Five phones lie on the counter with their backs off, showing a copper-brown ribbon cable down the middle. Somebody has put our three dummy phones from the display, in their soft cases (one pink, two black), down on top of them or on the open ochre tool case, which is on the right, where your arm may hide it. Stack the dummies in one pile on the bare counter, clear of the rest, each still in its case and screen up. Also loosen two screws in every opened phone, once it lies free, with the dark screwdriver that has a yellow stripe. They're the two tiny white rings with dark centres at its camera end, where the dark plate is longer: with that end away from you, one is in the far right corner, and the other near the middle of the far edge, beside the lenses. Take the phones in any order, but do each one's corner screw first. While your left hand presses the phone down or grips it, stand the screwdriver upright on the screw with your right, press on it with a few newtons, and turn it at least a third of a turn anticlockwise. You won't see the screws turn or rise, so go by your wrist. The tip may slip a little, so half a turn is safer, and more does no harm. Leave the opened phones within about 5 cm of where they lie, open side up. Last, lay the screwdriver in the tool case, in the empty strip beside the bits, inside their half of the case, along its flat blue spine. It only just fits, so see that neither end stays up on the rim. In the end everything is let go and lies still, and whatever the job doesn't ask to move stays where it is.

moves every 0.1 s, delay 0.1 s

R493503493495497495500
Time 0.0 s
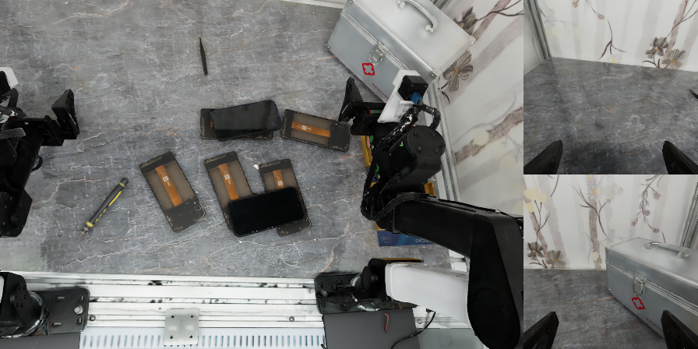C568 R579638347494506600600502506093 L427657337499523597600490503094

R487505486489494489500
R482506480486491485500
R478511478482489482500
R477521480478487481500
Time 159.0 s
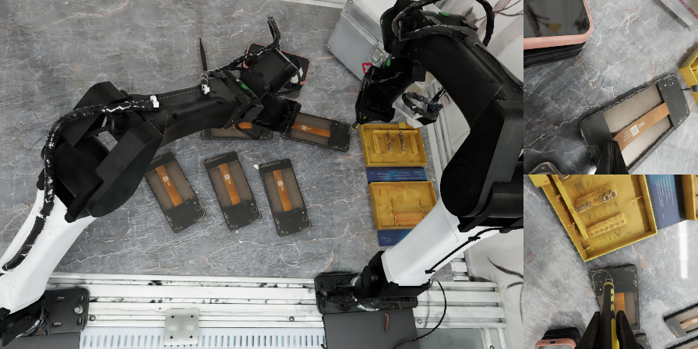C568 R581660340499600500469500405014 L548677344561576523574455450000

L493515493496500504500
L493515494495500504500
L493515494495500504500
L493515493496500505500
L493515493496500505500
L493515494496500505500
L493515494496500504500
L493515493496500504500
L493515493496500504500
L493515493496500504500
L493515494496500504500
L493515493496500505500
L493515494496500505500
L493515494496500504500
L493515494495500504500
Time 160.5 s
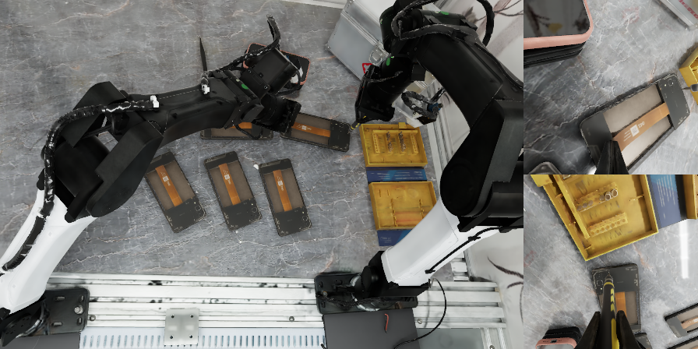C568 R581660341499600500469500405014 L548677344561576523574455450000

L493515493496500504500
L494515493496500505500
R500504499498500500490 L494516494496500505500
R500508499497500500490 L495517495496500504500
R500510498496500500490 L494517495495500504500
R500513497496500500490 L495516495496500504500
R500512497496476501490 L495517495496500505500
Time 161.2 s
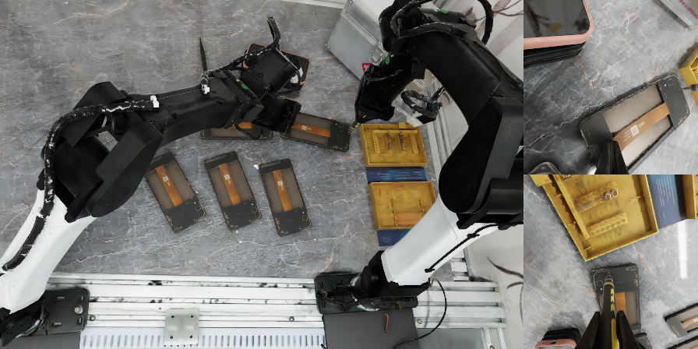C568 R581660341499600499469499405014 L548677344561576523574455450000

R501512496497452501490 L495517495496500505500
R501512496497433501490 L494516495496500504500
R501512495497422501490 L494517495496500504500
R502512495497417501490 L495516495496500504500
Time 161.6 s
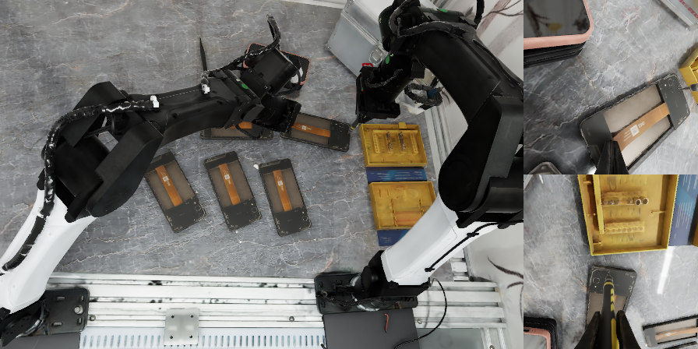C568 R581660341499600498509498400014 L548677344561576523574455450000

R502512496497414501490 L495516495496500504500
R502512497497413501490 L495516495496500504500
R503512497498413502490 L495516495496500504500
R502512498498413502490 L495516495496500504500
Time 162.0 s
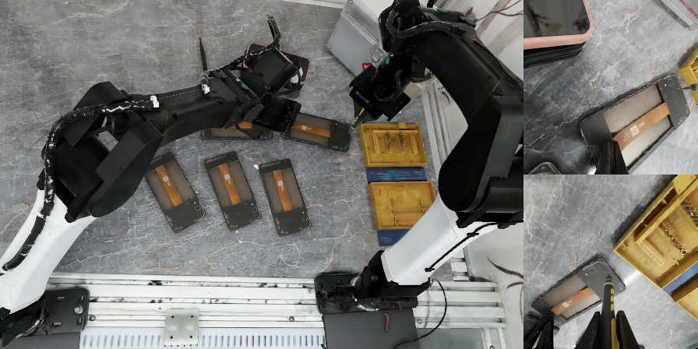C568 R581660340500600497578498437014 L548677344561576523574455450000

R502512499498412502490 L495516495496500504500
R501512500498412503490 L495516495496500504500
R500512500498412503490 L495516496496500504500
R500512500498412503490 L495516496496500504500
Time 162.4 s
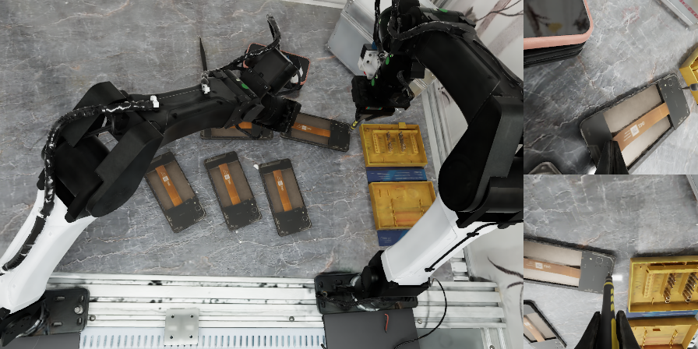C568 R582660340502600496599498515014 L548677344561576523574455450000

R500512501498412503490 L496515495497500504500
R499512501497412504490 L495516495497500504500
R498512501497413504490 L495516495496500504500
R498497500497436504490 L494516495496500504500
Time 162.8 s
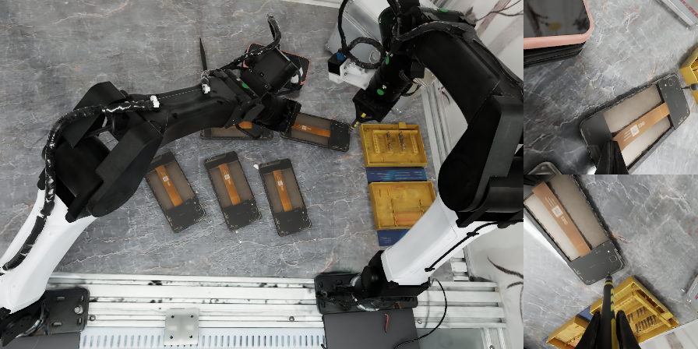C568 R582660341504600497555500583014 L548677344561576523574455450000

R497482499498460504490 L495516495496500504500
R497468498498479504490 L495516495496500504500
R498471496499489503490 L495516495497500504500
R498483491497494503490 L495516495497500504500
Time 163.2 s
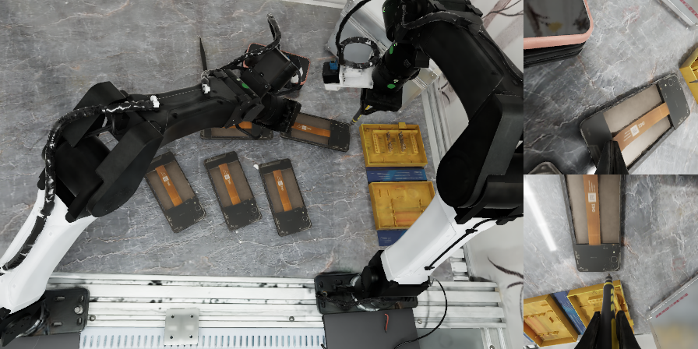C568 R582655344503600499517500599014 L548677344561576523574455450000

R498496487495497503490 L495516495497500504500
R498497489496498503490 L496503496496500504500
R498497492498498503490 L498491498496500504500
R498497494499498503490 L501478501497500503500
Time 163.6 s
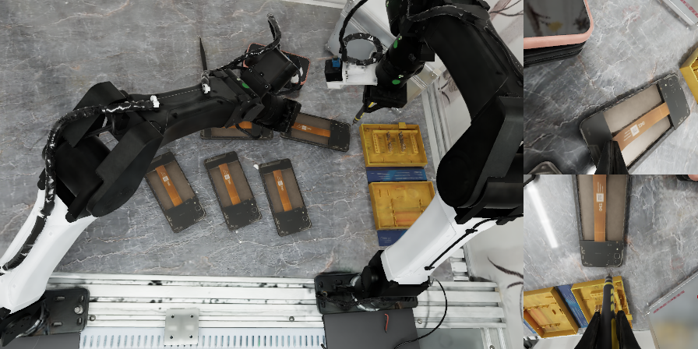C568 R582653342503600497514503599014 L547677344560577522575456451000

R499497496 L504467504
R500497497 L506456505506504496500
R500498497 L509445507514509489500
R500498498 L508436504521513483500
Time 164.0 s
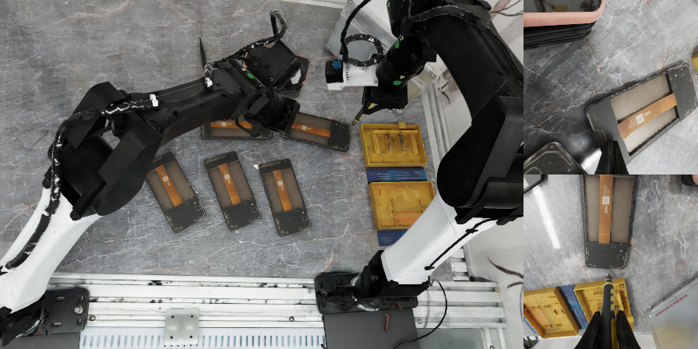C568 R581653341501600496513504599014 L545678342554583517578459453000

R500498499 L506428499525515480500
R500498499 L511428505523512480540
L521425515521509479540
L525426523520505480527
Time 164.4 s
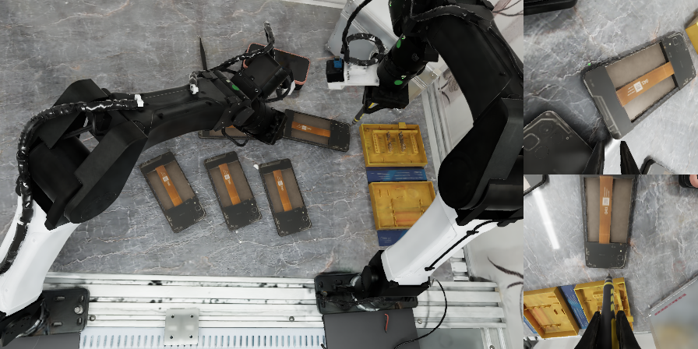C568 R581652341501600496513503599014 L540677336557581515572460443027

L522432521517504482500
L522432521517503482500
L522432521517503482500
L521433520516502483500
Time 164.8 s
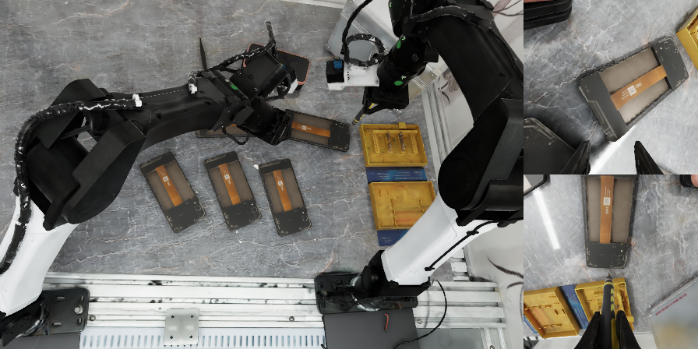C568 R581652341501600496513504599014 L541676337559579516570460441041

L513434510520506481500
L505443498522509481500
R489498493498507504490 L494460487524511482500
R477495486497514509490 L492475484524512483500
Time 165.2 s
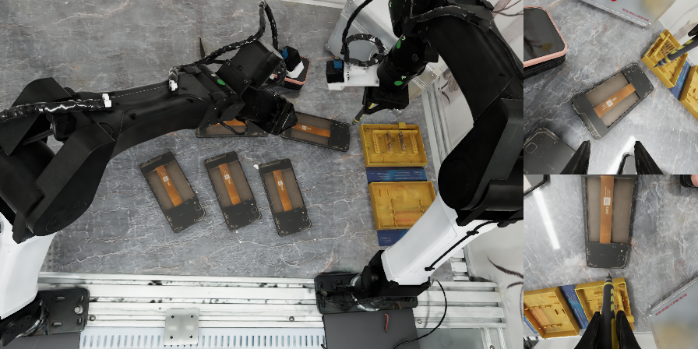C568 R581652341500600496513504599014 L541661336570568523561461432041

R478495487496536508490 L492481484526511483500
R484496492495556504490 L493478485528511482500
R477496491492554506490 L495471485530510481500
R469496486491544510490 L496465485531510480500
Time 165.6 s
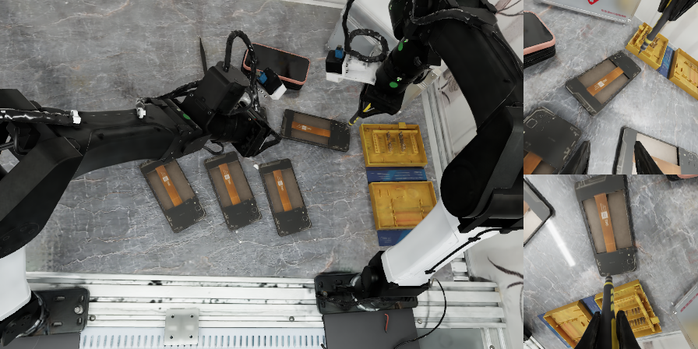C568 R577651338494600494544508589014 L534663327578558526550468420041

R460493480490534514490 L498463484532509480500
R456491478490529516490 L499463481532509480500
R455489478489526517490 L506461480532507481500
R455490479488525517490 L514459478532507481500
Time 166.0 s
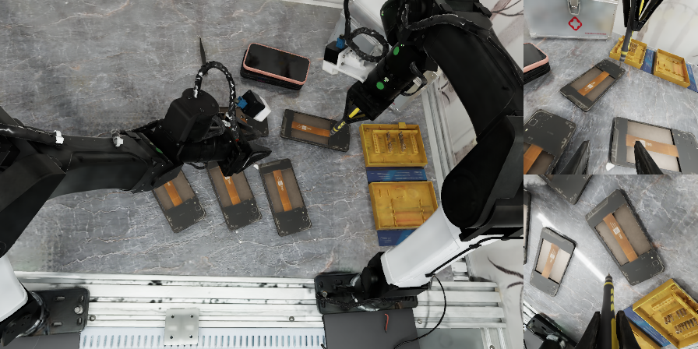C568 R568649332481598490570521568014 L529660320586542530540483410041

R467493486490518513490 L516461486525505484500
R469494487491516512490 L513466494518502487500
R471494488491515511490 L507474503512499490500
R470494487491514511490 L503481504508498493500
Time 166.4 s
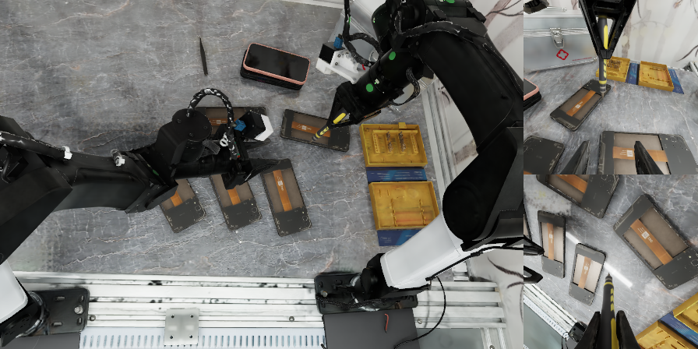C568 R559647327468594486578535551014 L533654314591528530532496405041

R476494493494511509490 L502486503506498494500
R478494494495509508490 L502488503505498495500
R480495495495508508490 L502489503504498496500
R480495496496507507490 L502492502503499497500
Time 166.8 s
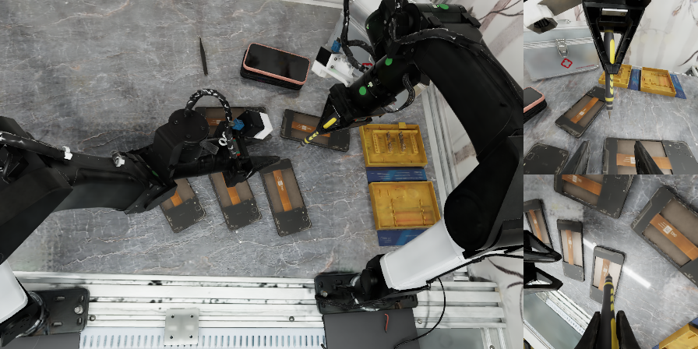C568 R554646323461590483581543540014 L533652315592523532533499406041

R482496497496506507490 L501495501
R483496498497506507490 L501498500
R483497498497505507490
R483496498497505506490
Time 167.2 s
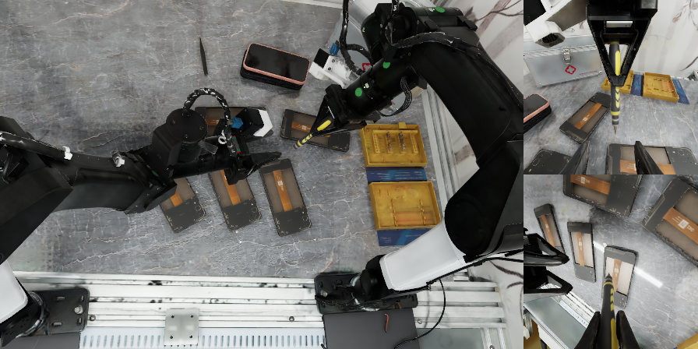C568 R551645321456588481582548533014 L533650316592520534534501406041

R484496499498504506490 L500502499
R487497501499503505490 L500502499
R490498502500502504490 L500502499
R491498503501501504490 L500502499
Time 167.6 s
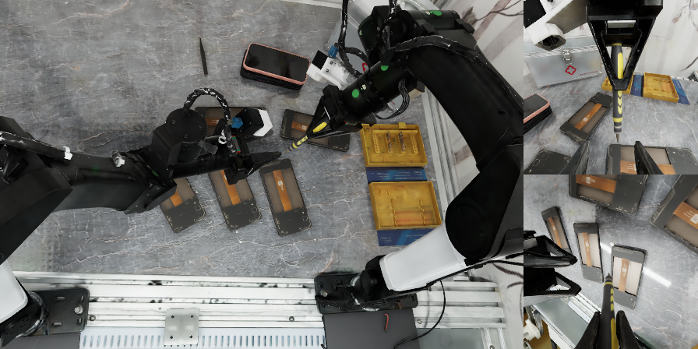C568 R549645320453586481582550528014 L533650316592520534534501406041

R492498503501500503490 L500502499
R492498503501500503490 L500502499
R493498503 L500502499
R496499503 L500502499
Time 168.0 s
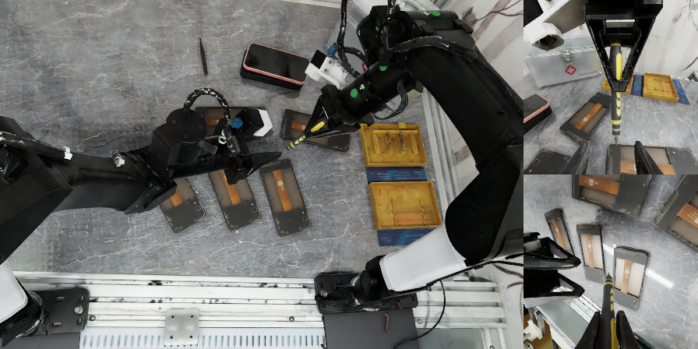C568 R548644320452586481581552528014 L533650316592520534534501406041

R498499502 L500502499
L500502499
L500502499
L500502499
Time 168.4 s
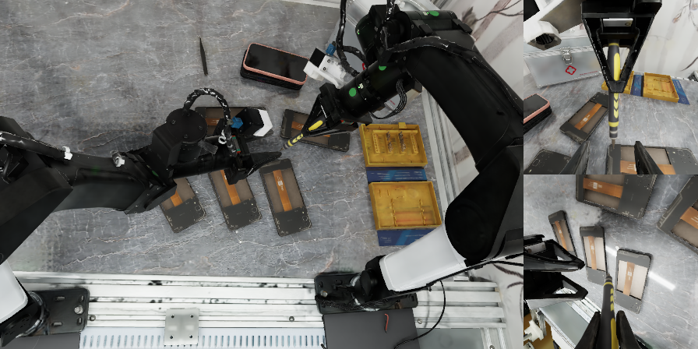C568 R547644320451585482580553528014 L533650316592520534534501406041

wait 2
L509504502
L517505504
L522506507
L520508510
L515510512499498501500
L512510511498497501500
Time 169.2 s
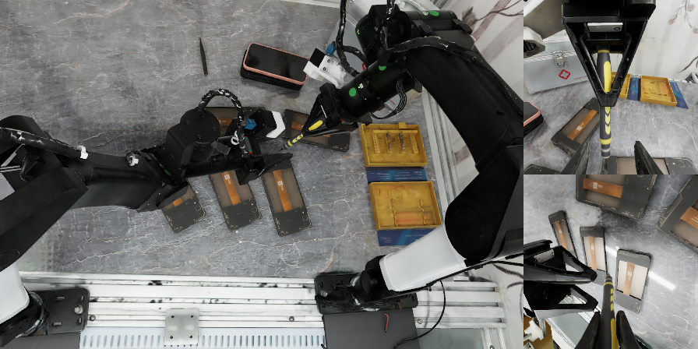C568 R547644320451585482580553528014 L539650316593519532532502405041

L512509511499497501500
L512508510
L512508510
L512509510
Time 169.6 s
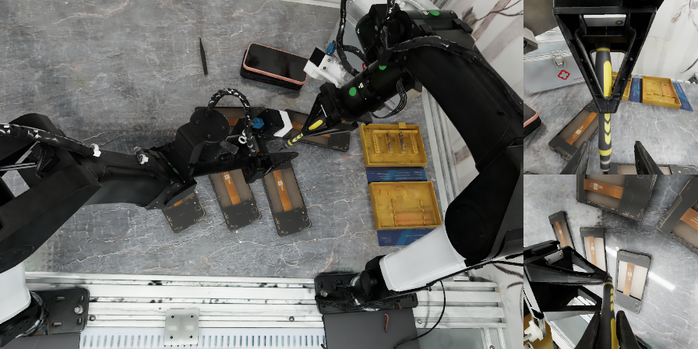C568 R547644320451585482580553528014 L542651317593520532532502405041

L511509509
L508508508
L505508507
L504507507
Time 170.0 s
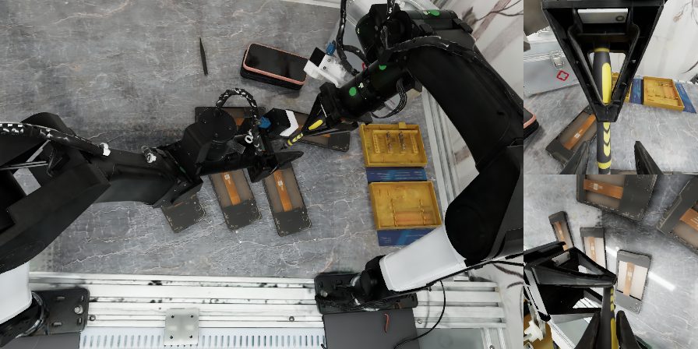C568 R547644320451585482580553528014 L544651318593520532533502405041

L504507507
L504507507
L504507507
L502506505
L501504503
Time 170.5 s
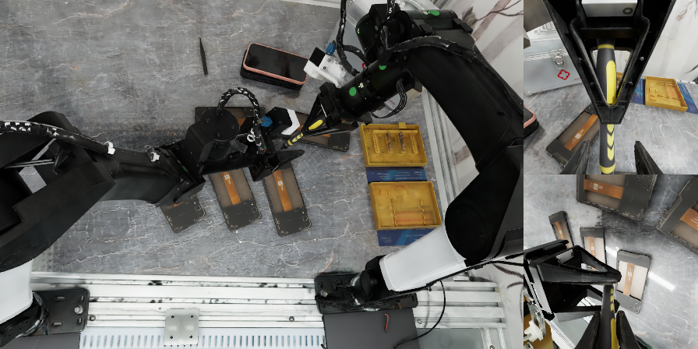C568 R547644320451585482580553528014 L544652319592520533534502406041

hold
hold
hold
hold
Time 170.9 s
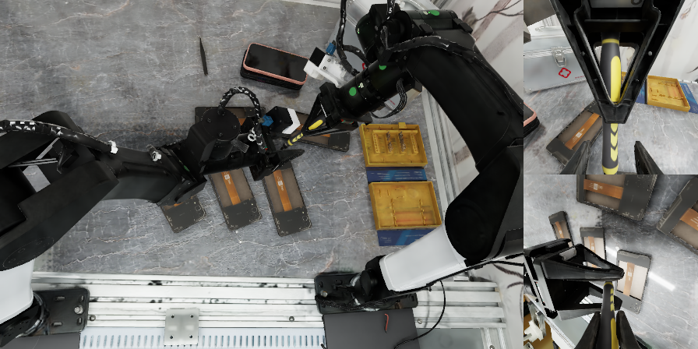C568 R547644320451585482580553528014 L545653320592521534534501406041

hold
L500500500500500500460
L500500500500500500460
L500500500500501500482
L500500499500501500489
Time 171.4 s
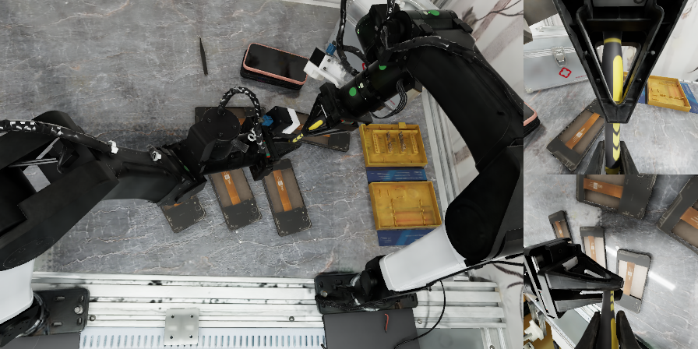C568 R547644320451585482580553528014 L545653320592521534535501406013

L500499499500501500489
L500499500500501500489
R500501501500500500530
R500501501500500500530
R500501501500500500522
hold
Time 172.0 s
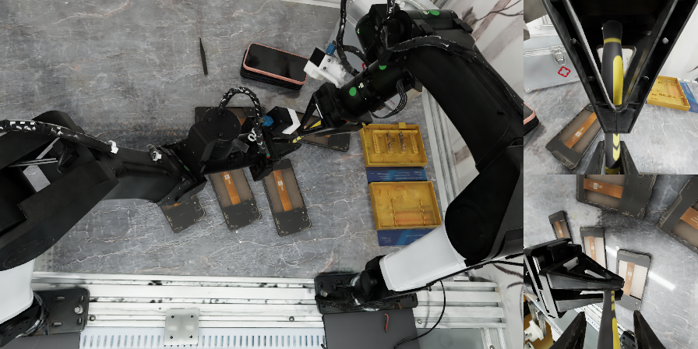C568 R547644320451585482580553528042 L545653320592521533534501406013

L500498500
L500498500
R503499494503495500500 L500498500515503504490
R506498488505489500500 L500498500531506509490
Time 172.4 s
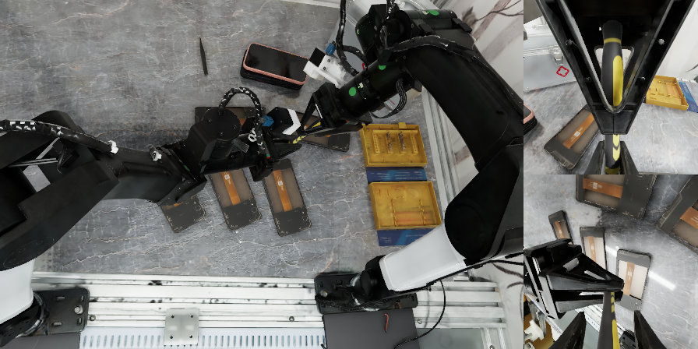C568 R547644320451585481580553528042 L545653319592522533533501406013

R509499482507485498500 L500498500543509513490
R512500476508483496500 L500498500550510516490
R513503473508484494500 L500498500551510516490
R512504475508485493500 L500498500547509515490
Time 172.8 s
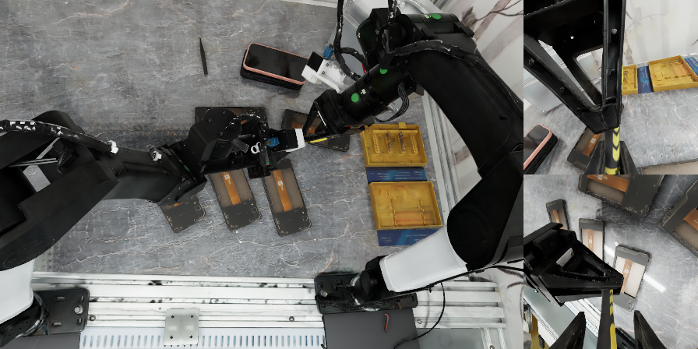C568 R548644317453586481577550540042 L545653319592521533523539411013

R510506479507488493500 L500498501541508513490
R509507484506490493500 L499498501534506510490
R508508487506492493500 L499498501529505509490
R507508490506494493500 L500498501526505508490
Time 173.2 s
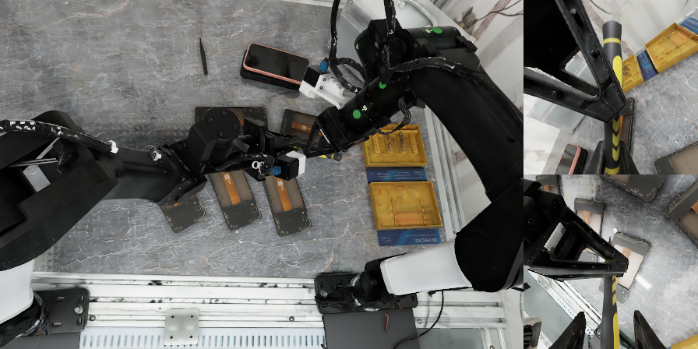C568 R550646312460590481574544551042 L545653319592521532508571430013

R507508490506495493500 L500498501524504507490
R507507491506495493500 L499498501523504507490
R507505493505496494500 L499499501517503505490
R506503496504497496500 L499499501511502503490
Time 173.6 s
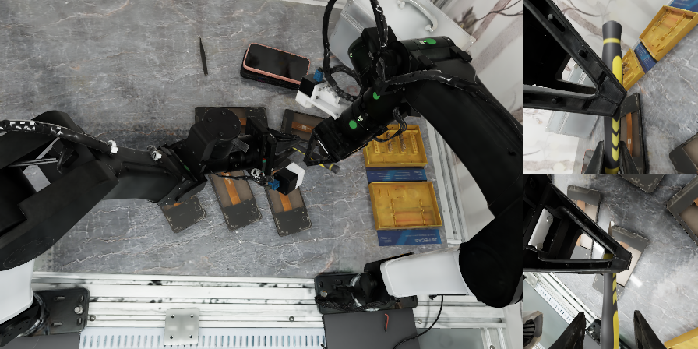C568 R551648309466592482574538556042 L545653320592521532499585448013

R505502497503498497500 L500499500506501501490
R505502497502499498500 L500499500503500500490
R504502496
R504502496
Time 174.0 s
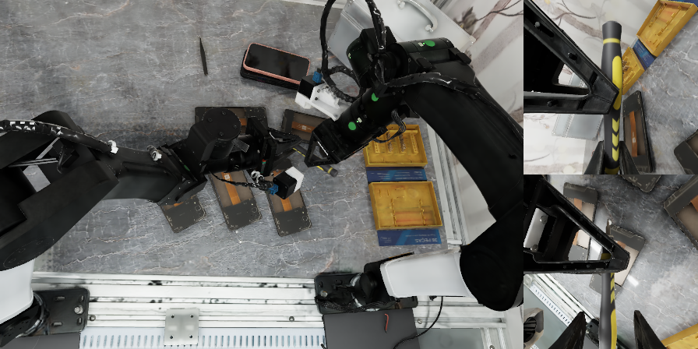C568 R551648309468593484574536557042 L545653320592521532496588453013

R503501496
R502500498
hold
hold
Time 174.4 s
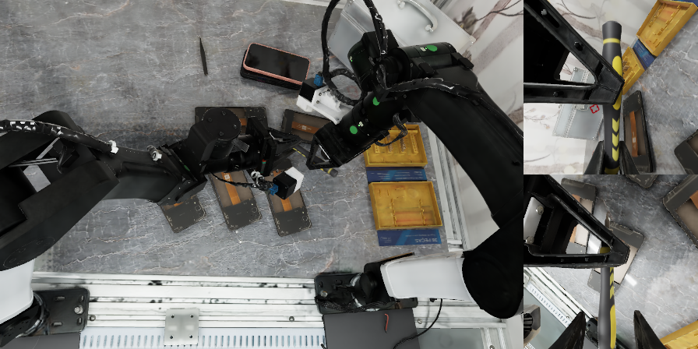C568 R552648309469594485574534558042 L545653320592521532496589454013

hold
hold
hold
hold
